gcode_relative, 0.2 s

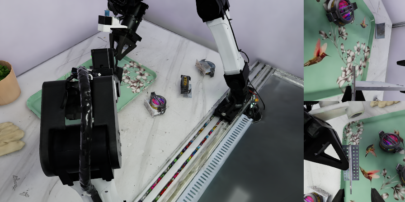R 377 -80 165, -14 79 -60, 97 0 -23, 33. L 340 -17 120, 58 -55 -60, 19 -62 76, 2. Camera -127 331 648, 43 -51 -75, -76 -65 1

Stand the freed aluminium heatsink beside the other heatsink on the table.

T1 G91 G1 X1.1 Y0.8 Z0.2 A0.0 B0.0 C0.0 S32.2
T2 G91 G1 X-0.4 Y-0.1 Z-0.8 A0.0 B0.0 C0.0 S0.0
